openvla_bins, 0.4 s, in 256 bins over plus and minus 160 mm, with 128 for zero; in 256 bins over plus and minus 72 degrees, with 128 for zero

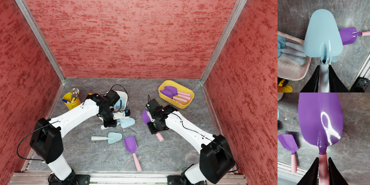R 93 211 838, -8 49 87, 91 -31 26, 20. L -143 183 853, 17 59 79, 22 75 -62, 20. Camera 892, 1 -63 -78

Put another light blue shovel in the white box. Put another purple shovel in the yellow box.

178 71 175 131 124 115 0 122 83 165 128 91 83 0
